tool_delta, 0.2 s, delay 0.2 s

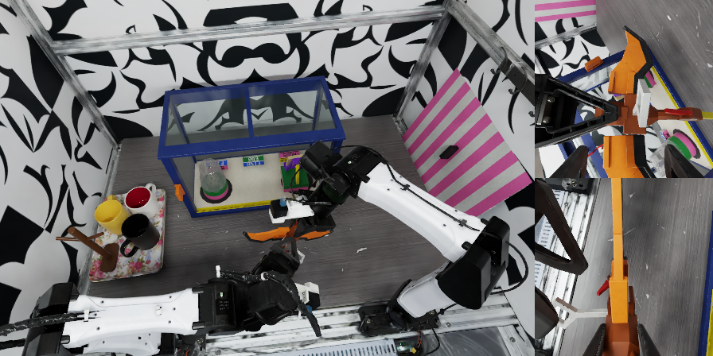R 52 665 295, -50 84 -21, -31 6 95, 26. L 21 657 239, 38 44 81, -46 85 -24, 60. Camera 889, -2 83 56, 100 3 0

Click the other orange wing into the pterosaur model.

R499500499500499500474 L487498493501494500501
